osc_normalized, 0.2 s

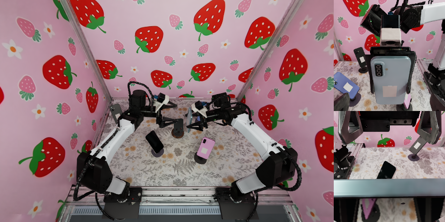R 295 -46 309, -1 93 -35, 100 0 -2, 72. L 297 32 369, 0 -100 -10, -100 0 1, 95. Camera -114 70 888, 63 0 -77, 0 -100 0

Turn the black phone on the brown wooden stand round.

[0.000, 0.000, 0.000, 0.000, 0.000, 0.000, -0.26, 0.009, -0.066, -0.066, 0.008, 0.022, 0.040, -1.00]
